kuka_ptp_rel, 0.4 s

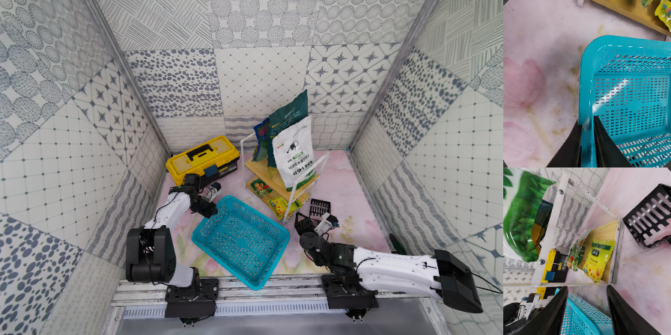R joints 67 52 19 -2 53 92, 220 -138 147, 92 12 -37, -26 -50 -82, 53. L joints -2 85 57 -49 21 31, 292 236 97, 18 -37 -91, -58 -79 20, 17. Camera -107 66 894, 63 -1 -78, -3 -100 -1

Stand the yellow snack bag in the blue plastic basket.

R: PTP_REL {A1 5.78, A2 25.18, A3 2.19, A4 18.87, A5 7.44, A6 13.89}
R: GRIP(52.7)
L: PTP_REL {A1 10.13, A2 1.69, A3 1.72, A4 -2.12, A5 1.36, A6 6.65}
L: GRIP(2.0)
